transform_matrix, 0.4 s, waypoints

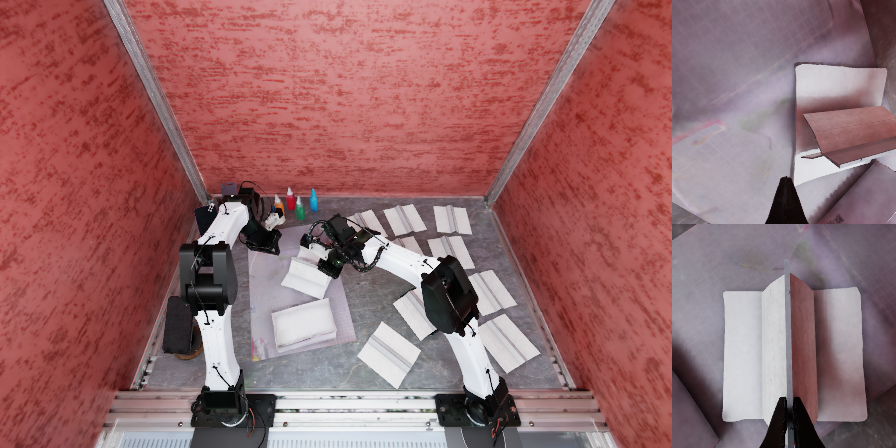R 377 95 70, 18 48 -86, 93 -37 -1, 3. L 428 241 82, 4 -39 -92, -35 -87 35, 0. Camera -118 62 891, 63 -1 -77, 0 -100 1
right matrix: 0.327 0.927 0.183 0.377 0.790 -0.374 0.485 0.095 0.518 -0.014 -0.855 0.070; gripper: 0.003
left matrix: 0.935 -0.353 0.044 0.428 -0.309 -0.867 -0.391 0.241 0.177 0.352 -0.919 0.082; gripper: 0.000

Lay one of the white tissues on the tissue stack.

right matrix: 0.354 0.922 0.160 0.377 0.801 -0.387 0.456 0.094 0.483 -0.033 -0.875 0.040; gripper: 0.000
left matrix: 0.935 -0.350 0.053 0.428 -0.304 -0.872 -0.383 0.241 0.180 0.342 -0.922 0.082
